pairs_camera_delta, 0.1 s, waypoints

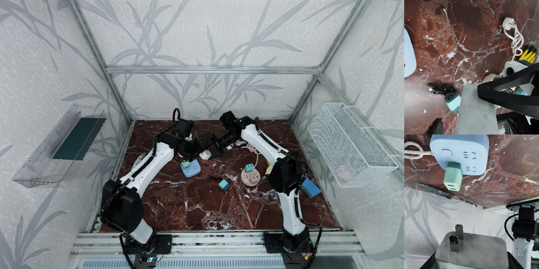R 29 91 805, -74 58 35, 41 79 -45, 55. L -3 86 787, 54 28 80, 73 -63 -27, 54. Camera 864, 1 -63 -78

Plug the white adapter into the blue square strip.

R: position x=+0 y=+0 z=+1 rotation rx=+0.6 ry=+0.2 rz=-0.3 grip=-16 | L: position x=-1 y=-1 z=-4 rotation rx=+0.7 ry=+0.1 rz=+0.1 grip=+1
